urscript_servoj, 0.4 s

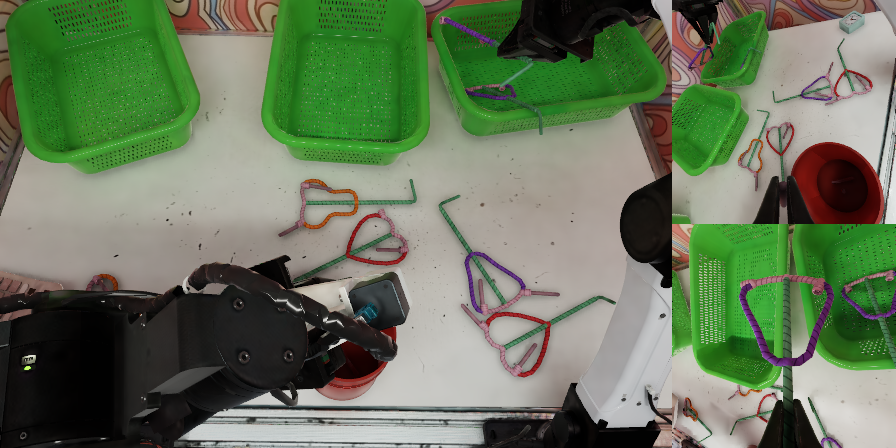R joints 0 123 135 -80 -24 10, 478 -238 236, 35 40 -84, -1 -90 -43, 7. L joints -79 63 63 -36 -24 13, 127 -5 273, 55 -64 -55, -84 -36 -41, 4. Camera -16 15 690, 45 -3 -89, -1 -100 3
servoj([0.0076, 2.1511, 2.3612, -1.3928, -0.4116, 0.1747]) # right
rq_move(236) # right
servoj([-1.3857, 1.0938, 1.0923, -0.6363, -0.4249, 0.2228]) # left
rq_move(243) # left

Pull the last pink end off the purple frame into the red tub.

servoj([-0.0668, 2.2661, 2.4542, -1.4011, -0.2821, -0.0652]) # right
rq_move(241) # right
servoj([-1.4035, 1.1283, 1.1078, -0.6638, -0.3928, 0.2066]) # left
rq_move(254) # left
